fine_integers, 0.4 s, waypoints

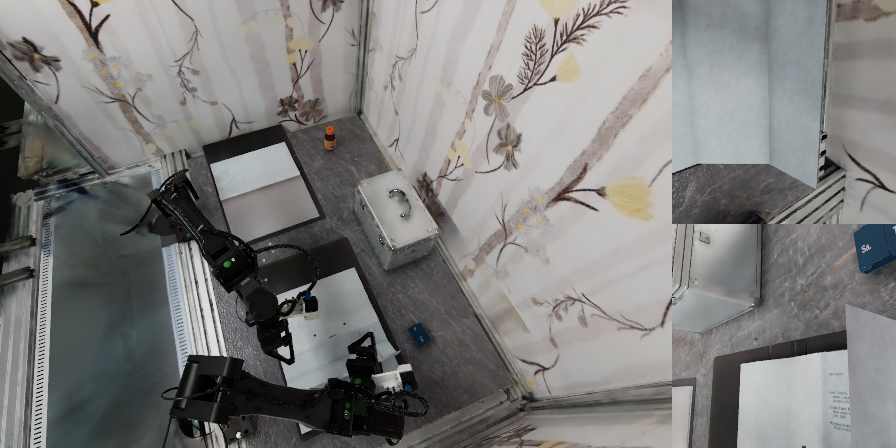R 373 -367 137, 63 59 -50, -2 -63 -77, 94. L 184 -286 172, 14 -71 -69, -2 -70 71, 74. Camera 229 -466 1012, 20 46 -86, 92 -40 0
37321,-36727,13691,-21595,3880,-7496,9357,18443,-28572,17157,23433,458,1690,7381

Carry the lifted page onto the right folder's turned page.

37417,-33534,15150,-21285,4182,-6897,9358,18454,-28571,17149,23412,481,1708,7462
